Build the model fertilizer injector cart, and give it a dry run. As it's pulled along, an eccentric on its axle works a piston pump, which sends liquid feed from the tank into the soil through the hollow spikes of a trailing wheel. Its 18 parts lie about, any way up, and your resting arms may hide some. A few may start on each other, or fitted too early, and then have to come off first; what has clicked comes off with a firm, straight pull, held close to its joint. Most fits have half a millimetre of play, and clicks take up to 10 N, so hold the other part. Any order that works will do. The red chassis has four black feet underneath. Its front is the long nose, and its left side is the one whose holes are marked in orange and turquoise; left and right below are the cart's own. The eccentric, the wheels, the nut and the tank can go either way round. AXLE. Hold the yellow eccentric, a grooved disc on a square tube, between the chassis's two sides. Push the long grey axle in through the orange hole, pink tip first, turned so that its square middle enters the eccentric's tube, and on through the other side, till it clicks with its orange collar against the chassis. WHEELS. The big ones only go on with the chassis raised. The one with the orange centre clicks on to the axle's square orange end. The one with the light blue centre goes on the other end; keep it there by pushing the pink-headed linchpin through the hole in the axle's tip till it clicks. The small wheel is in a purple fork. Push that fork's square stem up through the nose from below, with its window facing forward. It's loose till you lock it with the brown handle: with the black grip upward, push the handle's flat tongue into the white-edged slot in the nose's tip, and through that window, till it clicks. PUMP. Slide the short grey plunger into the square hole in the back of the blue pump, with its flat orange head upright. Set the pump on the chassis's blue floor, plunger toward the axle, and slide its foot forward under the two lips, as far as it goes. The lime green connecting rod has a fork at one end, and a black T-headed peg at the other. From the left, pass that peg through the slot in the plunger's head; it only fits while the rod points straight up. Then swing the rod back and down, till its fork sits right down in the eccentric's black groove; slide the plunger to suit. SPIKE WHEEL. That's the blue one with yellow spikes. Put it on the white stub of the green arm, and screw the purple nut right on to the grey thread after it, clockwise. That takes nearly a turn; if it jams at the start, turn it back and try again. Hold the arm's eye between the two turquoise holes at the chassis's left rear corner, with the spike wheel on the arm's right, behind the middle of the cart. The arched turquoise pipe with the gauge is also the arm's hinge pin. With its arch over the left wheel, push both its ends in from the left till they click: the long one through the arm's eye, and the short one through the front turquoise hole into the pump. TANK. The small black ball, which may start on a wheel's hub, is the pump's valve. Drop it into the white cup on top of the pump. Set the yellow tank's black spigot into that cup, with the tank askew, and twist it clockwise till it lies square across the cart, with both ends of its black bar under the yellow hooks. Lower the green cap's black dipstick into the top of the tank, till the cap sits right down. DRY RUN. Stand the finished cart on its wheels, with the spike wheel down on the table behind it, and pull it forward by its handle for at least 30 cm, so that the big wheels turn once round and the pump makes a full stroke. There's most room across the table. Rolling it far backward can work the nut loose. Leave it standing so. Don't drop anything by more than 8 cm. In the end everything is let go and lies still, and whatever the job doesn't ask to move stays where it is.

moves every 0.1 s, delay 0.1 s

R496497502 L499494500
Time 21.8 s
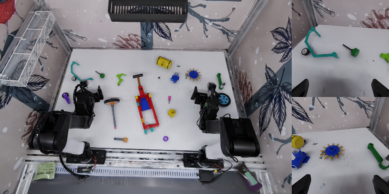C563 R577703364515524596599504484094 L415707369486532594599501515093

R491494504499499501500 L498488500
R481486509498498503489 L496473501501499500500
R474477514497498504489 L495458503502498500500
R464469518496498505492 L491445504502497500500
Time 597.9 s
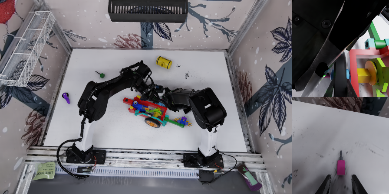C563 R569721350582549529534500406032 L514710347571562467460497409016

R503503501
R507506503499499500500
R511509505500498500500
R514511507
R512509510
R506503514504498502500
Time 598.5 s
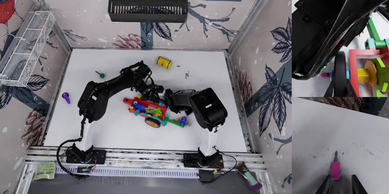C563 R573725348583549527535493407032 L514710347571562467460497408016

R503500519507498503500
R502499520509499503500
R504499521509500504500
R503500520509500505500
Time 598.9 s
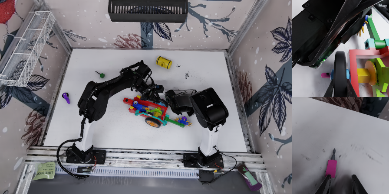C563 R575726349583548528537491408032 L514710347572562467460497408016

R503501519509501505500
R501502518508501506500
R499502516508501507500
R498502515507501507500
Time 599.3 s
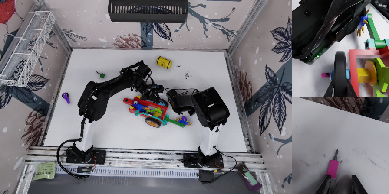C563 R577726350584546529537492407032 L514710347572562467460497408016

R497502514507500507500
R497502514507501507500
R497502514507501507500
R496502513507501508500
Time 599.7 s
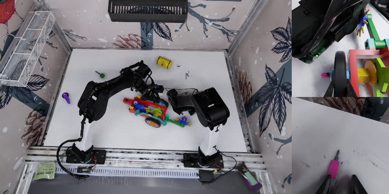C563 R577726350584546530537492408032 L514710347572562467460497408016

R496502512507501508500
R495502511506500507500
R494501508504500506500
R495500506503500504500
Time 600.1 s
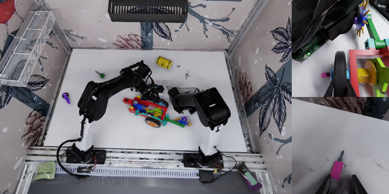C563 R578726353582547531536497407032 L514710347572561467460497408016

R496500503502500502500
R497500503
R498500502
hold
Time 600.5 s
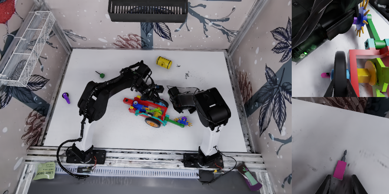C563 R577726353582548531536499407032 L514710347572561467460497408016

hold
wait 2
R501495499
R501491499
R501484499
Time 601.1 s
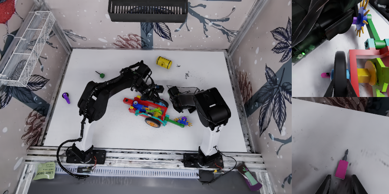C563 R577726354581550532536500407032 L514710347572561467460497408016

R501477498
R500476498501505498500
R499478499503509497500
R498486498504512496500
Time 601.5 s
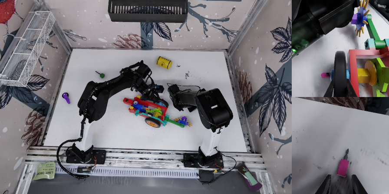C563 R575722355579554529533504406032 L514710347572561467460497408016

R499496493502513495500
R501502488500514494500
R504499488500510493500
R505494490500505493500
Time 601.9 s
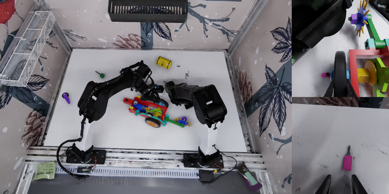C563 R573723356582554520519507402032 L514710347572561467460497408016

R506492491499502493500
R505492494498500493500
R505492496498499493500
R504492497498498492500
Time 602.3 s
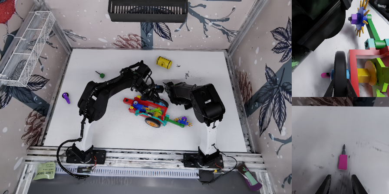C563 R573723354582554517516507402032 L514710347572561467460497408016

R504493498499498493500
R503494500500498494500
R503496501500499495500
R502498501500499497500
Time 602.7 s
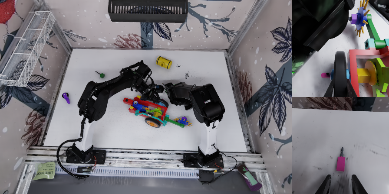C563 R574722353585550518517506402032 L514710347572561467460497408016

hold
hold
hold
hold
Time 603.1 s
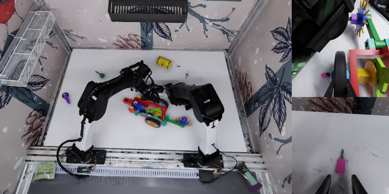C563 R574721353585549518518505402032 L514710347572561467460497408016

hold
R504502501
R508504502
R513507504
R516508505
R516507506501501501500
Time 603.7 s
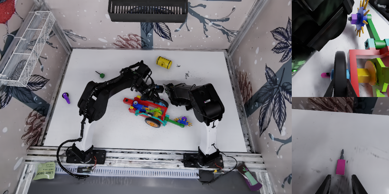C563 R576723353585549518518504402032 L514710347572561467460497408016

R511504506
R508503505
R508503504
R510504503
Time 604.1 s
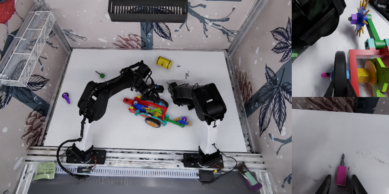C563 R579725355585549518518504402032 L514710347572561467460497408016

R510503503
R509502504
R508502504
R506501503
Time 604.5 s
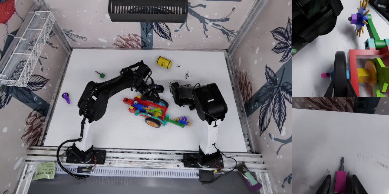C563 R581726355585549518518503402032 L514710347572561467460497408016

R505501502502501502500
R503501501502501503500
R502501501502501503500
R502501501502501503500
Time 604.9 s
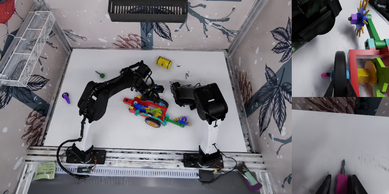C563 R582726355586548518519503402032 L514710347572561467460497408016

R502501501502501503500
R502501500502501503500
R500501500502501503500
hold
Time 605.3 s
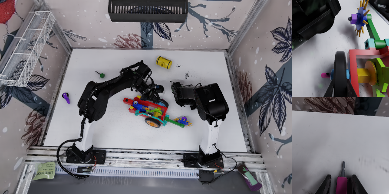C563 R583726355586548518518505402032 L514710347572561467460497408016

R498502500
R498502500
R499501500
R499502500
hold
